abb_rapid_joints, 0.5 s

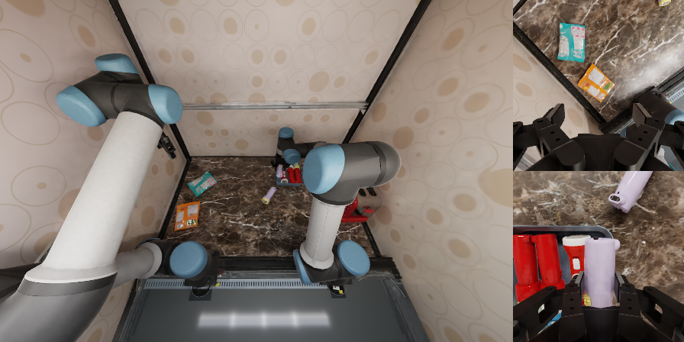R joints -173 -70 107 -128 -90 190, 541 -104 104, 0 0 -100, 6 100 0, 34. L joints -188 -113 93 -70 -90 33, 319 396 468, 0 0 -100, -65 -76 0, 85. Camera -127 56 884, 64 -1 -77, -1 -100 0
T_ROB_R: MoveAbsJ [-173.0,-69.6,106.9,-127.5,-90.0,190.4], vmax, fine, tool0;
T_ROB_R: g_MoveTo 34.1;
T_ROB_L: MoveAbsJ [-187.6,-112.6,92.6,-69.8,-89.9,32.8], vmax, fine, tool0;
T_ROB_L: g_MoveTo 84.9;

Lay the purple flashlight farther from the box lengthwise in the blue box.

T_ROB_R: MoveAbsJ [-173.0,-67.1,108.9,-131.8,-90.0,190.4], vmax, fine, tool0;
T_ROB_R: g_MoveTo 0.1;
